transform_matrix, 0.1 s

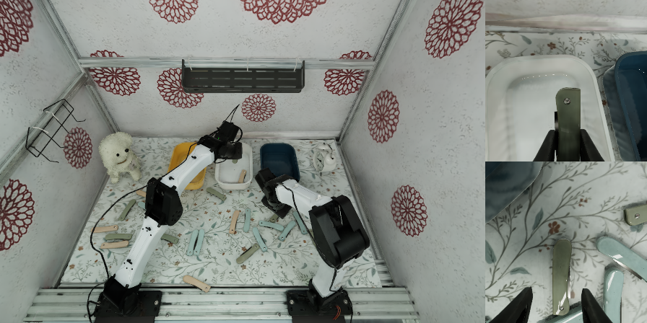R 318 -207 53, 25 -23 -94, -68 -73 0, 49. L 553 -33 120, 57 -29 -77, -18 -96 22, 22. Camera -125 -53 879, 64 -1 -77, -1 -100 1
right matrix: 0.688 -0.681 0.251 0.318 -0.641 -0.732 -0.230 -0.207 0.340 -0.003 -0.940 0.053; gripper: 0.049
left matrix: 0.799 -0.180 0.574 0.553 -0.010 -0.958 -0.287 -0.033 0.601 0.223 -0.767 0.120; gripper: 0.022

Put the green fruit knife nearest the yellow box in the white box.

right matrix: 0.694 -0.681 0.234 0.318 -0.639 -0.733 -0.235 -0.209 0.331 0.013 -0.943 0.019; gripper: 0.050
left matrix: 0.806 -0.178 0.565 0.568 -0.016 -0.960 -0.281 -0.035 0.592 0.217 -0.776 0.070; gripper: 0.000
